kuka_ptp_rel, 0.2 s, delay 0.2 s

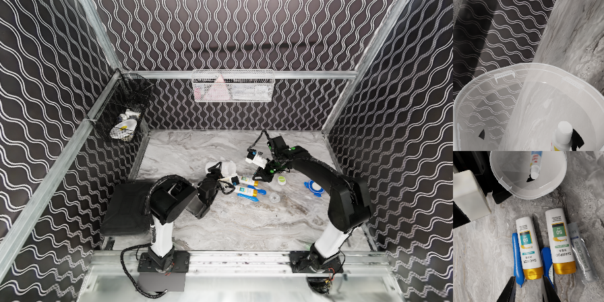R joints 23 100 78 -48 -29 -32, 328 -78 132, 7 56 -82, 88 -43 -22, 23. L joints -36 111 31 71 -15 61, 388 75 96, 92 -36 -16, -29 -36 -88, 76. Camera -126 58 886, 63 0 -78, 0 -100 0

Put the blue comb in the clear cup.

R: PTP_REL {A1 -0.83, A2 0.20, A3 -1.42, A4 -3.20, A5 -0.41, A6 1.96}
R: GRIP(38.3)
L: GRIP(69.4)
